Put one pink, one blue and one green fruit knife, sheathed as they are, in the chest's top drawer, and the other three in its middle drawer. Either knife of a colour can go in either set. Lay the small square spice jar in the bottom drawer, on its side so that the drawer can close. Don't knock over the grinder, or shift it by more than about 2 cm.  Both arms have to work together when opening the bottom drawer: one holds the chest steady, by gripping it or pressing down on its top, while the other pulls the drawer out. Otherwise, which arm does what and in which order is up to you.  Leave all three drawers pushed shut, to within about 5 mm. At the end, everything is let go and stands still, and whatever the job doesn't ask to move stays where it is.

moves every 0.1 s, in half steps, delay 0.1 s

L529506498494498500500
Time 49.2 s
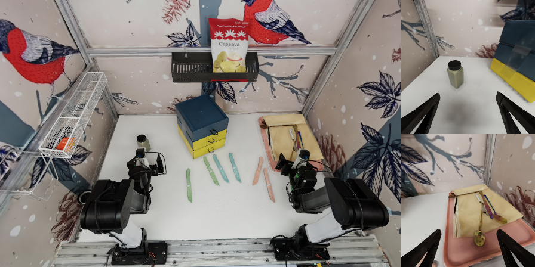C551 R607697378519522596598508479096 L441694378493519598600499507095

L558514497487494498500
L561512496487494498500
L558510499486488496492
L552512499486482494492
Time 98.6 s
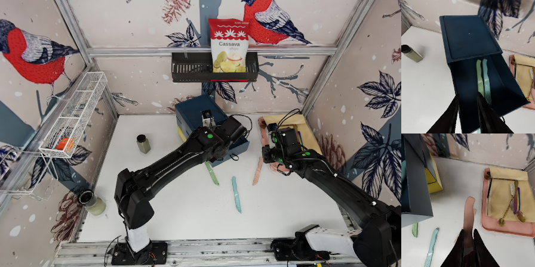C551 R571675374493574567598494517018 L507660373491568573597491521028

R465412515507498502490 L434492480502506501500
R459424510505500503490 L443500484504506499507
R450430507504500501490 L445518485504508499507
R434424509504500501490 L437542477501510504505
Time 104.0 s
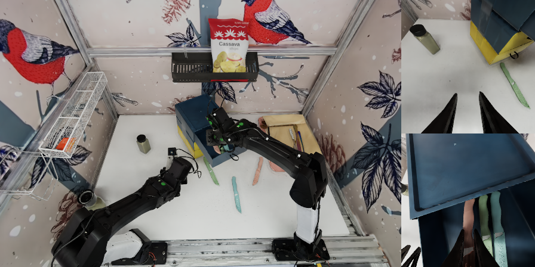C551 R515677388476580555597515520018 L474694361493566575600501508035

R499512504
R501510502
R504512499
R504514499
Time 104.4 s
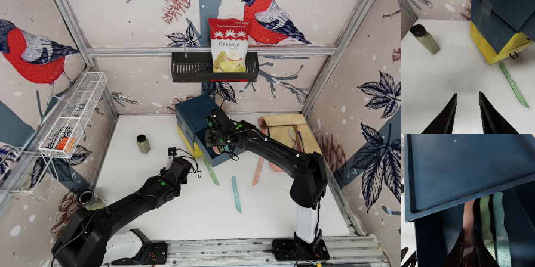C551 R514677389475579556596516521018 L474694361493565575600501508035

R506514498496498499514
R503508497498498499511
R501504498498498499510
R499504496
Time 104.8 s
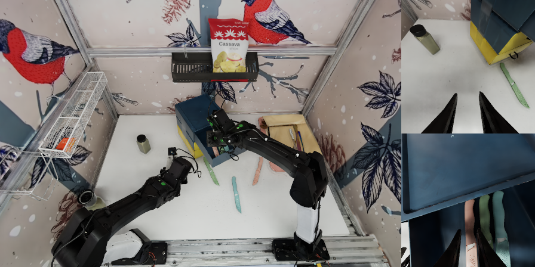C551 R515678389474580555596516522029 L474694361493565575600501508035

R501502498
hold
R502484493
R505468488
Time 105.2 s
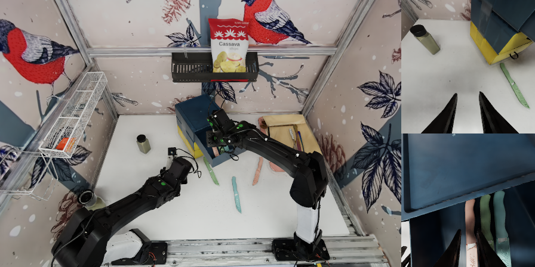C551 R515678389474580554596516522029 L474694361493565575600501508035

R509432474
R509398462
R520384435507502502500
R531380407511500503500
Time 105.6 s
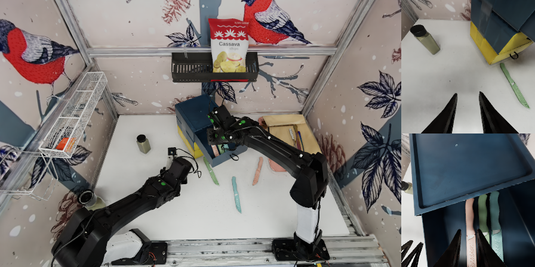C551 R515669386474580554596516523029 L474694361493565575600501508035

R553410405519496501505
R573446422525492499505
R577478444526492496500
R568490463532488497512
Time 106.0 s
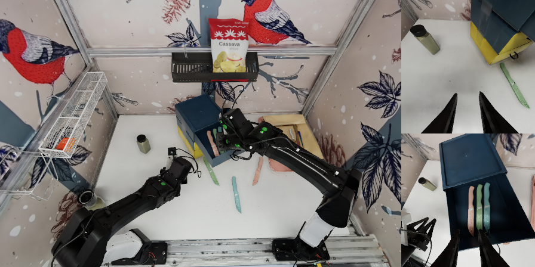C551 R525659369470576558594514530033 L474694361493565575600501508035

R562490469539484499512
R554488478538484501506
R542500485540484503508
R526514496539484505507
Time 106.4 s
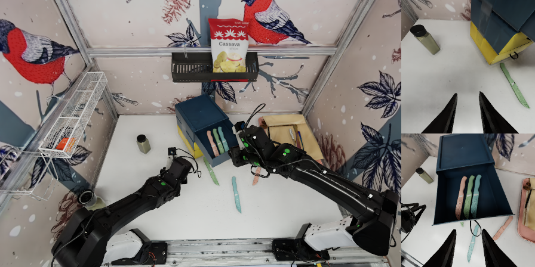C551 R536662361466567565591508540048 L474694361493565575600501508035

R518532497535486504500
R507518504528488504500
R495502510526490509500
R489494514524492510500
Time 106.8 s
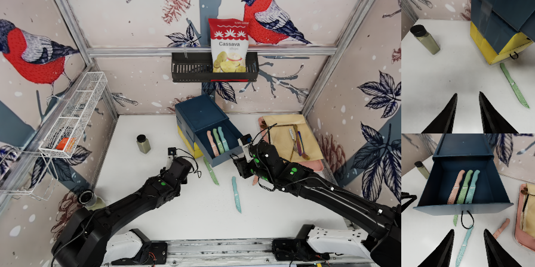C551 R540671359462561570589501546052 L474694361493565575600501508035

R489500512519494509500
R490500509515496508500
R492496509513496509500
R494494508512498507500
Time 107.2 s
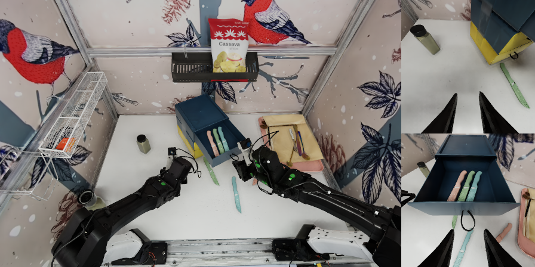C551 R540675359460557572587500549052 L474694361493565575600501508035

R493496506512498507500
R493498506511498507500
R495498506510498505500
R495492506508498506500
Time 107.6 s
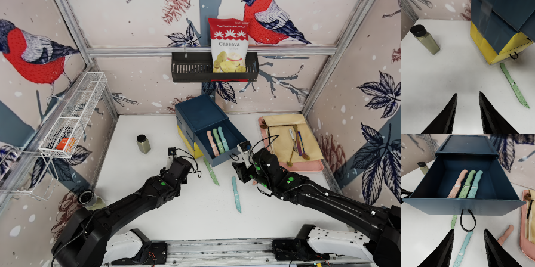C551 R540678360459555573587499550052 L474694361493565575600501508035

R495486506508500506500
R495484506506500507500
R497484503506500507500
R497486503506500505500
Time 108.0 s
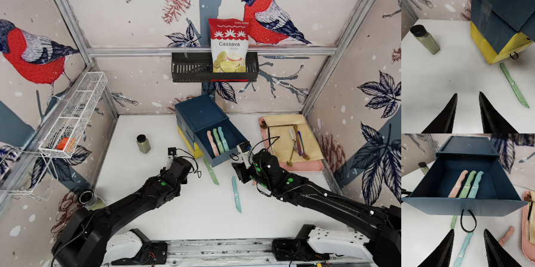C551 R540678360458554573586499550052 L474694361493565575600501508035

R497488503504500505500
R497490503
R499494502
R501496502
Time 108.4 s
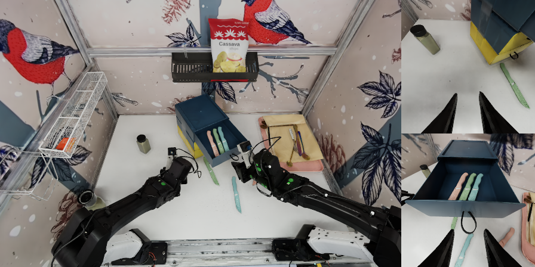C551 R539676360457552574586499551052 L474694361493565575600501508035

hold
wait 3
R496502507
R491502517
R479504535
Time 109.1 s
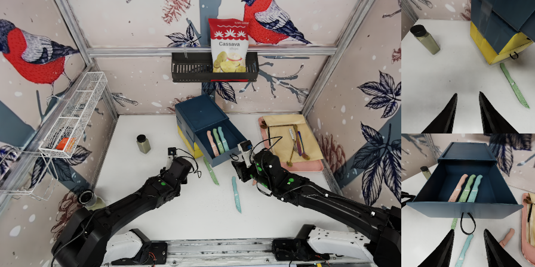C551 R540676361457551574587500550052 L474694361493565575600501508035

R470504553
R459494571502500501500
R449482582505500503500
R455478568507500504500
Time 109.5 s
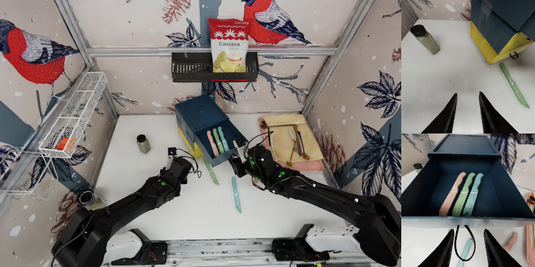C551 R536680370460555573587499549052 L474694361493565575600501508035

R454476570507498504500
R453478573506498505500
R449478580506498505500
R445480583506498505500
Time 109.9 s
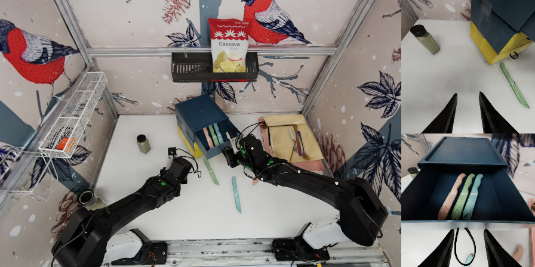C551 R530680380460554574587499549052 L474694361493565575600501508035

R445480583506498505500
R447480581506498505500
R449484582505498503500
R449488582
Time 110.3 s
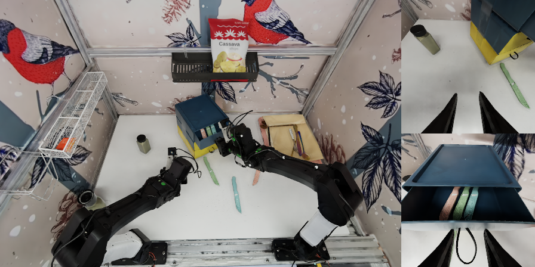C551 R522678392459553574587500549052 L474694361493565575600501508035

R463494559
R473500542
R481502527
R484502522
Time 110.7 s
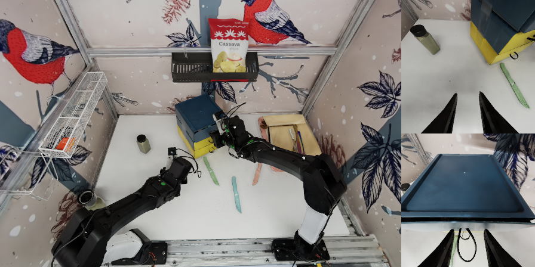C551 R518677400458551575587500549052 L474694361493565575600501508035

R488504516
R492508509
R492508509
R492508507
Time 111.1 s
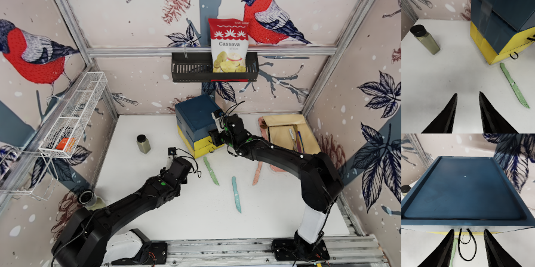C551 R517676401458551575587500549052 L474694361493565575600501508035

R492508507
R502508493 L526512505502496499500
R510506478 L553526511504490501500
R511506474 L556526513504488499500
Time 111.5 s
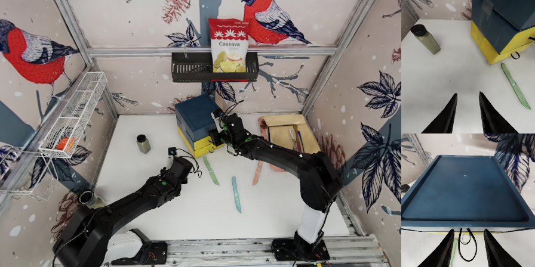C551 R517677401458552575587499549052 L476696361491566574599504509035

R528502454 L563522517509484495500
R543480441 L561514522513480494500
R549466435505502503500 L568518524515478494500
R559452447504504505500 L570522519513478494500
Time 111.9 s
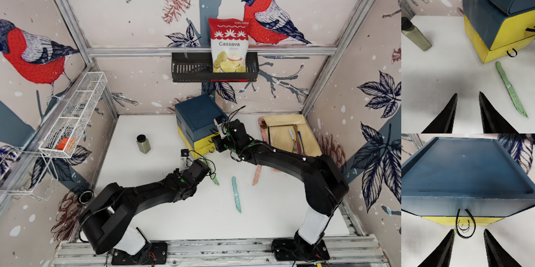C551 R523681394460555573587499549052 L488702364486565575599505514035

R572458460501506502500 L566524518513476496500
R587472462494508500500 L563524517511476497500
R595486468490508495491 L560530513510478499500
R596490471488508493491 L557534508509478502500
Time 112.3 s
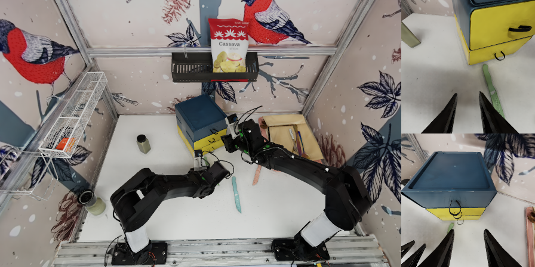C551 R534673390462553575589500545048 L501706368481561577597501523035

R593494476485506492495 L554536507507478504500
R564504477488504493500 L531526499506482505500
R562504477486502494495 L524524497504484505500
R565498479486502494495 L522524496504484507500
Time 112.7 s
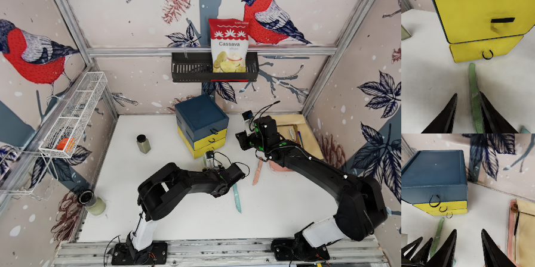C551 R547671390467558575591500540041 L511710371476559577595499531035

R570490481488502495500 L531528499502486508500
R562478486493504496500 L524528495500488508500
R547472482 L503520489500492508500
R536476481496498499500 L488512487499494511500
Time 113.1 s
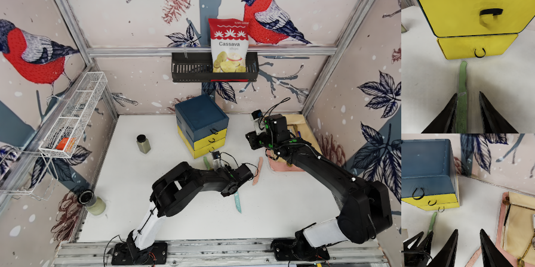C551 R557671390471563572593499538039 L518713373472558577593497536035

R534480481 L483510486499496511500
R530480483496500499500 L486510488498498509500
R521480481 L488510489498498509500
R518480482 L490510488498500509500
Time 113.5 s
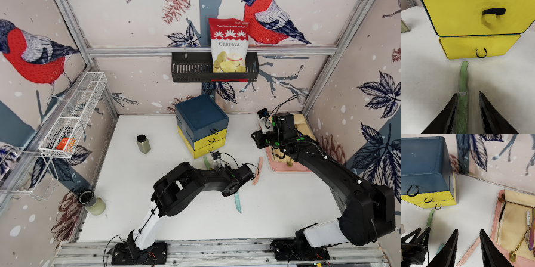C551 R563670389472565571593500537039 L517713373471557577593497537035

R518478484500500500500 L490510488498500509500
R519478486 L493508492498500507500
R519478486 L494506495
R512480486500500500500 L495504497
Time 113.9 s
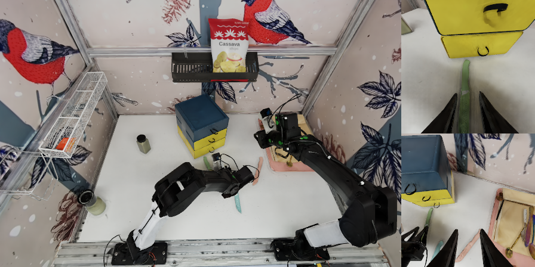C551 R566669389473566570593500536039 L516714371469557576593501537035

R508480485
R502482487
R500484487
R500484487
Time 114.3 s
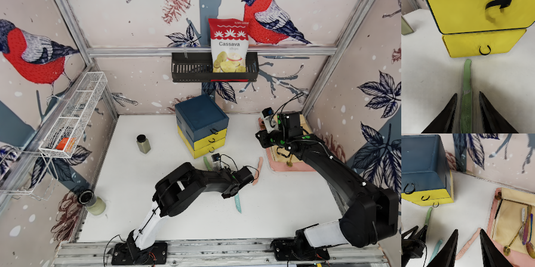C551 R566669389473567570593500536039 L516714371468557576593502537035

R501484489
R502484491
R500488494
R499496498
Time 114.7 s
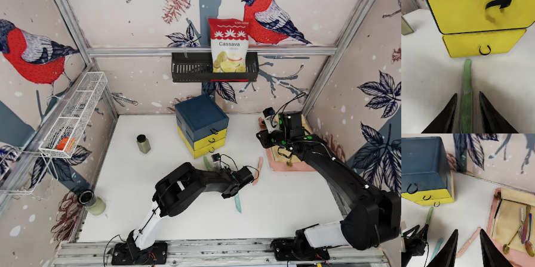C551 R567667387473566570593500536039 L516714371468557576593502537035

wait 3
L496504507
L492510515
L483522528
L477534536500498500500
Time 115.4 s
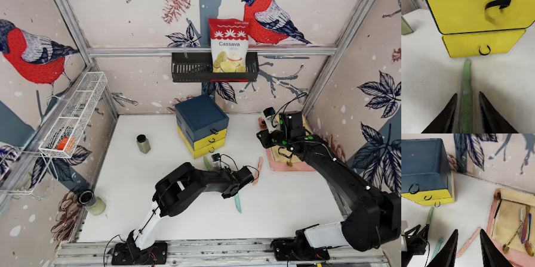C551 R567666387473566570593500536039 L516714372469557576593501537035

L472546533
L478552523
L487548512
L494542508
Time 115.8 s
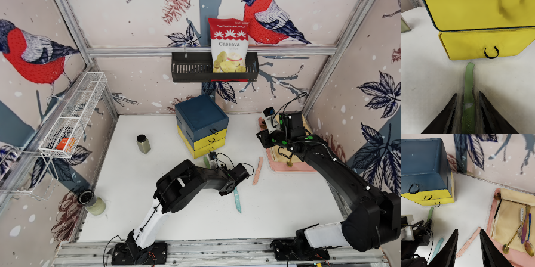C551 R567666387473566570593500536039 L513720376467556576592501539035

L496530507
L495522506
L492518502
L492518500494502502500
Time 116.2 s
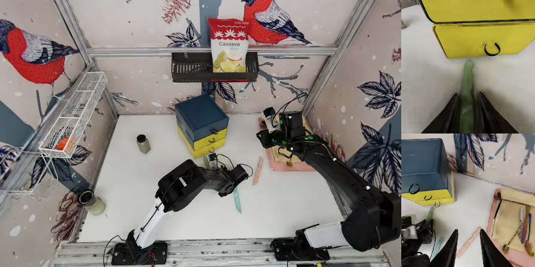C551 R567666387473566570593500536039 L513722377468555577592500539035

L489518499494502502500
L489518499494502502500
L491518498494502502464
L493518496494502500464
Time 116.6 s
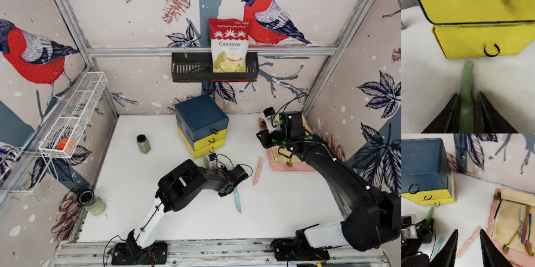C551 R567667387473566570593500536039 L512722378467554578592500539018

L498516494494502500482
L500516492492502500483
L498516492492502500483
L501504489494502500490
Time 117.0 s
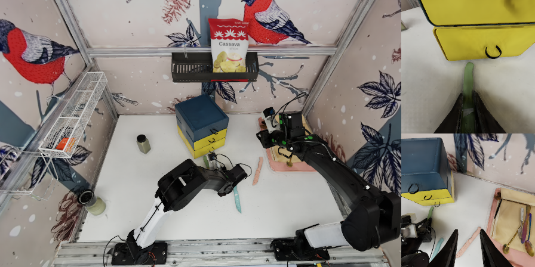C551 R567667387473566570593500536039 L512722378467554578592500539018

L504492486
R473514502507498502500 L502474479496504501490
R449530503512496505500 L500454471
R443540505512496505500 L497446470
R439548504512498507500 L482430468499508498490
R441542513515500508500 L469416465503512495490
